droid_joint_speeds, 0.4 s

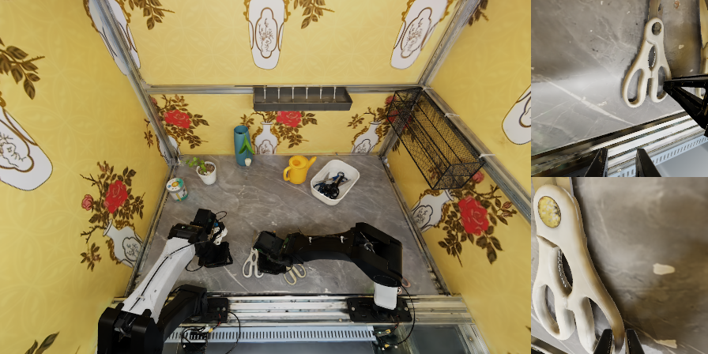R joints 67 111 65 -25 -8 70, 136 82 16, -1 36 -93, -2 -93 -36, 9. L joints -12 57 40 -67 23 -12, 134 211 105, -1 -40 -92, -1 -92 40, 20. Camera -126 69 888, 63 1 -77, 0 -100 -1

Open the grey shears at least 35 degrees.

[0.00, 0.00, 0.00, 0.01, 0.00, 0.00, 1.00, -0.30, 0.13, -0.29, 0.54, -0.03, -0.35, 0.78]
